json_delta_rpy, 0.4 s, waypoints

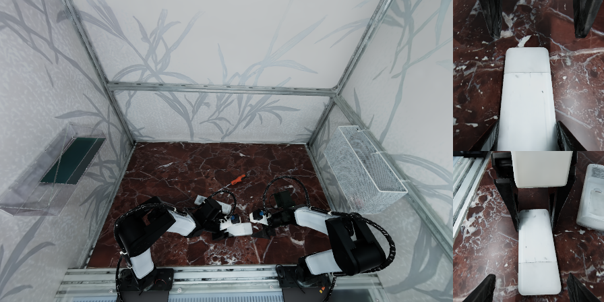R 182 -118 56, -4 81 -59, 100 3 -2, 70. L 185 -25 18, 6 -74 -67, -100 -7 0, 52. Camera -117 42 894, 66 -5 -75, -2 -100 5

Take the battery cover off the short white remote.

{"right": {"position": {"x": 1.8, "y": 1.5, "z": -2.2}, "rotation": {"roll": 0.0, "pitch": -0.5, "yaw": 0.3}, "grip": 0.75}, "left": {"position": {"x": -13.3, "y": 16.4, "z": -21.2}, "rotation": {"roll": 4.5, "pitch": 3.7, "yaw": -0.3}, "grip": 0.45}}
